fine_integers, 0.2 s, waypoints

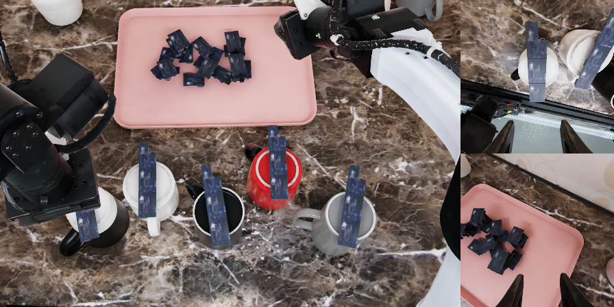R 499 -113 150, 59 39 -70, 55 -84 0, 39. L 168 190 191, -4 0 -100, 28 -96 -1, 47. Camera 5 -9 787, 38 -1 -93, 1 -100 2
49908,-11291,14984,-25964,-7706,-10849,3901,16815,18973,19093,-31076,-4478,659,4736

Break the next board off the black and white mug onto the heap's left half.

done
